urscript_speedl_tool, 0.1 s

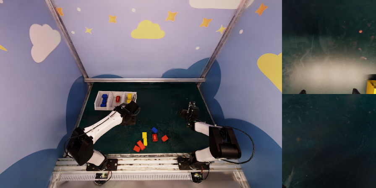R 393 846 486, 20 62 76, 97 1 -26, 97. L -88 786 368, 2 96 27, 100 -3 4, 51. Camera 908, 0 78 63, 100 0 0

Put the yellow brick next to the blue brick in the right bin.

speedl(in_tool([0.000, 0.000, 0.000, 0.00, 0.00, 0.00]), a=5) # right
rq_move(1) # right
speedl(in_tool([-0.091, 0.111, -0.001, 0.03, -0.01, -0.02]), a=5) # left
rq_move(123) # left
